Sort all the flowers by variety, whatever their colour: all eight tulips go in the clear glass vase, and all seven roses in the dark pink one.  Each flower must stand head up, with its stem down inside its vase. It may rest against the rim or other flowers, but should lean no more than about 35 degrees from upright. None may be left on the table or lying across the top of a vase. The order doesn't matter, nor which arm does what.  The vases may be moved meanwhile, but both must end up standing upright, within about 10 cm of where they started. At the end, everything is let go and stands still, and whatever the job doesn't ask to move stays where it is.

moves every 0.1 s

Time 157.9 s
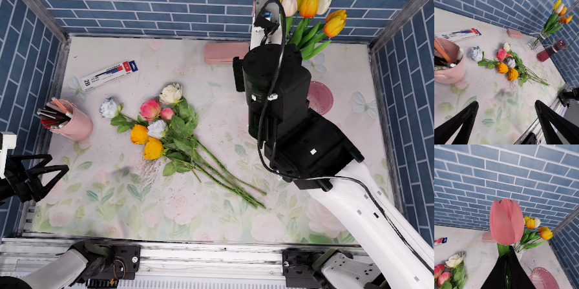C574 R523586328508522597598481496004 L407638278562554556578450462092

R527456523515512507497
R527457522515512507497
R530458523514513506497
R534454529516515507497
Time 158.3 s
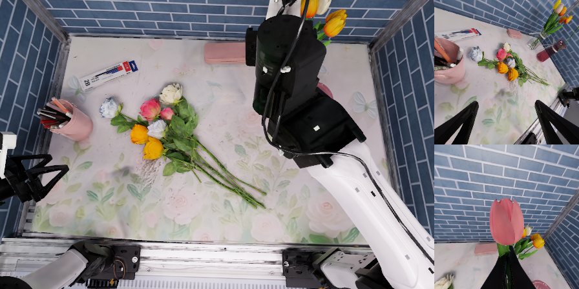C574 R530580336519514597597485483004 L407638278562554556578450462092

R530460522514512506497
R530462521514512506497
R531461521514512505497
R534456527515514506497
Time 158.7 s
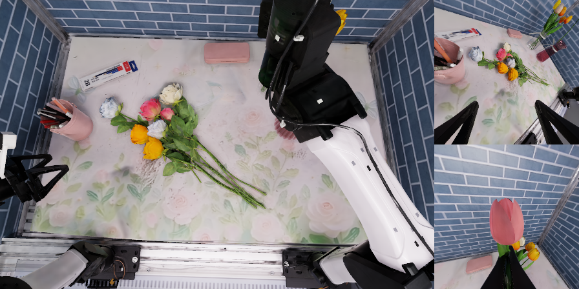C574 R536575343528508596596489473004 L407638278562554556578450462092

R530462520513512505497
R530466520513512505497
R529470519512511504497
R529471521512510504497
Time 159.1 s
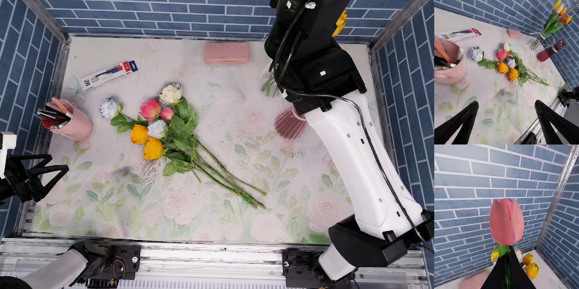C574 R545569353540501592592495461004 L407638278562554556578450462092

R527474516510509504497
R522480512509507503497
R517482509508505502497
R516486508507504502497
